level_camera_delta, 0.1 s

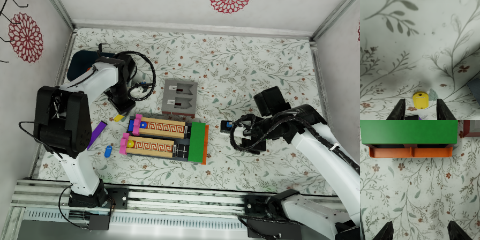R 209 668 174, -33 94 4, 12 0 99, 67. L -213 769 314, -12 98 -15, 65 -4 -76, 37. Camera 800, 2 94 34, 100 -2 0

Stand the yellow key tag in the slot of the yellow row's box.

R500500500500500500499 L489499491488498519501
